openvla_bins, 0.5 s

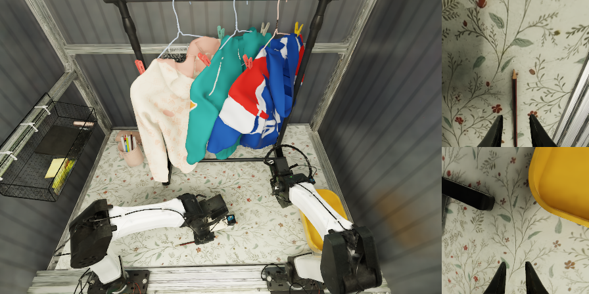R 249 188 866, 24 30 92, 36 86 -37, 21. L -52 324 806, 14 61 78, 21 75 -62, 27. Camera 889, -1 -64 -77

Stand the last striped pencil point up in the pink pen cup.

128 128 128 128 128 128 61 130 135 140 128 128 128 78
